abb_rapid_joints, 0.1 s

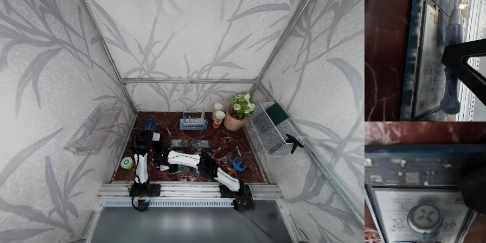R joints 72 142 123 -82 8 -25, 151 104 31, 9 -22 -97, 99 16 5, 13. L joints -9 123 62 -75 39 71, 171 170 21, -65 -53 -54, -55 -16 82, 4. Camera -111 53 895, 63 1 -77, 1 -100 0
T_ROB_R: MoveAbsJ [72.3,142.3,123.2,-81.8,8.1,-25.2], vmax, fine, tool0;
T_ROB_R: g_MoveTo 13.4;
T_ROB_L: MoveAbsJ [-9.3,123.3,62.5,-74.9,38.5,71.2], vmax, fine, tool0;
T_ROB_L: g_MoveTo 3.7;

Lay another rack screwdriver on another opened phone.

T_ROB_R: MoveAbsJ [72.4,142.9,122.6,-82.7,8.2,-25.0], vmax, fine, tool0;
T_ROB_R: g_MoveTo 7.4;
T_ROB_L: MoveAbsJ [-9.2,123.2,62.4,-73.2,37.2,71.4], vmax, fine, tool0;
